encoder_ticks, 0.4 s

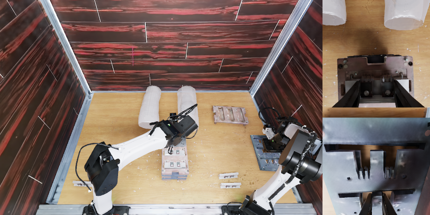R joints -35 108 70 -46 -1 -33, 291 -508 23, 8 -5 -100, -4 -100 4, 12. L joints -54 104 90 -56 -19 -51, 289 0 152, 45 -7 -89, -1 -100 7, 44. Camera -111 57 890, 63 0 -78, 0 -100 -1
1654,3282,2843,1523,2038,1672,12,1432,3233,3070,1415,1826,1466,44

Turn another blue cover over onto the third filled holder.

1654,3282,2843,1523,2038,1672,0,1432,3230,3045,1442,1827,1462,0
